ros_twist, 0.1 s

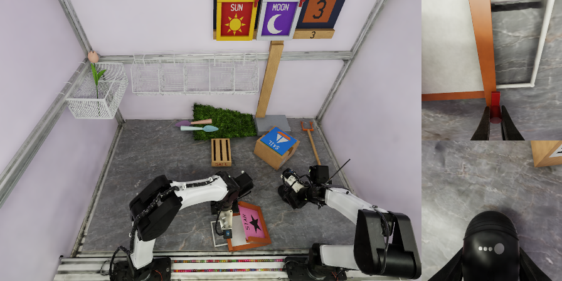R 269 -280 29, 39 27 -88, 57 -82 0, 61. L 195 12 42, 5 1 -100, -6 100 1, 13. Camera -117 64 877, 63 -1 -77, -1 -100 0

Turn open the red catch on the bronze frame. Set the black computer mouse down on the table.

right_twist: {linear: {x: 0.006, y: 0.001, z: -0.028}, angular: {x: -0.02, y: 0.01, z: -0.05}}
right_gripper: {position: 0.045}
left_twist: {linear: {x: 0.003, y: -0.010, z: 0.002}, angular: {x: -0.06, y: -0.01, z: -0.03}}
left_gripper: {position: 0.000}
